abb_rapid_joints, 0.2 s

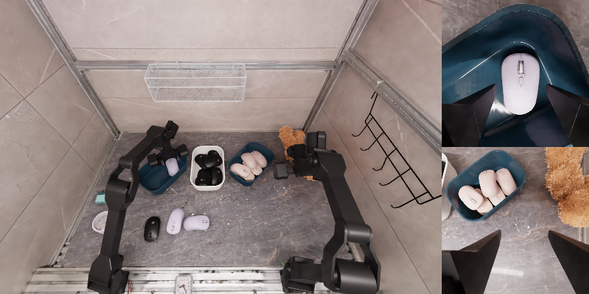R joints -10 82 74 -54 -7 -14, 343 -340 195, 47 5 -88, 11 -99 0, 65. L joints -15 141 127 -70 -5 -38, 490 191 50, 13 5 -99, 39 -92 1, 69. Camera -48 -56 803, 65 -1 -76, -1 -100 0
T_ROB_R: MoveAbsJ [-9.6,82.2,74.2,-54.5,-7.2,-13.8], vmax, fine, tool0;
T_ROB_R: g_MoveTo 65.2;
T_ROB_L: MoveAbsJ [-14.8,140.6,126.8,-69.5,-4.8,-37.5], vmax, fine, tool0;
T_ROB_L: g_MoveTo 68.7;

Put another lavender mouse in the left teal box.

T_ROB_R: g_MoveTo 66.5;
T_ROB_L: MoveAbsJ [-15.0,139.9,128.5,-71.5,-5.1,-37.7], vmax, fine, tool0;
T_ROB_L: g_MoveTo 69.0;
